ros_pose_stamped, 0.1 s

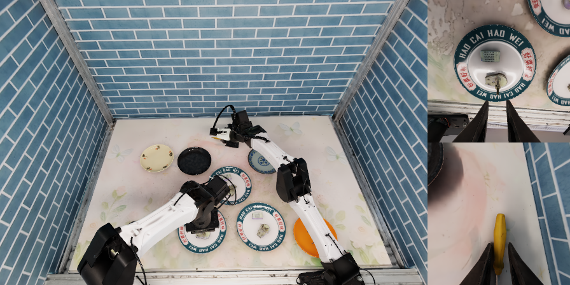R 631 -29 20, 53 46 -71, 84 -20 50, 25. L 192 95 91, 2 -1 -100, 3 -100 1, 28. Camera -78 74 899, 61 -5 -79, -10 -99 -1
right_pose: {position: {x: 0.6312, y: -0.0295, z: 0.0202}, orientation: {x: 0.676, y: 0.631, z: 0.380, w: 0.016}}
right_gripper: {position: 0.0253}
left_pose: {position: {x: 0.1916, y: 0.0947, z: 0.0912}, orientation: {x: 1.000, y: 0.013, z: 0.009, w: 0.003}}
left_gripper: {position: 0.0279}

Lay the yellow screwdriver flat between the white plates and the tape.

right_pose: {position: {x: 0.6310, y: -0.0325, z: 0.0157}, orientation: {x: 0.680, y: 0.633, z: 0.370, w: 0.013}}
right_gripper: {position: 0.0065}
left_pose: {position: {x: 0.1916, y: 0.0947, z: 0.0912}, orientation: {x: 1.000, y: 0.014, z: 0.010, w: 0.002}}
left_gripper: {position: 0.0280}
